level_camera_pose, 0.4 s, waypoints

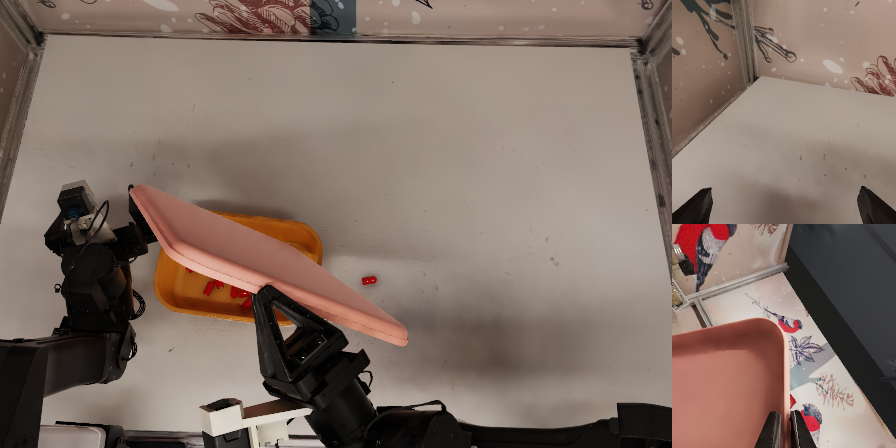R -59 517 137, -50 -51 70, 52 -82 -23, 5. L -342 810 361, -29 22 93, 95 -1 30, 88. Camera 930, 0 93 37, 100 0 0
R485629284450449570552418477005 L415702340471522593595499530088

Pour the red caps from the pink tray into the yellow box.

R489623291455452575556419483000
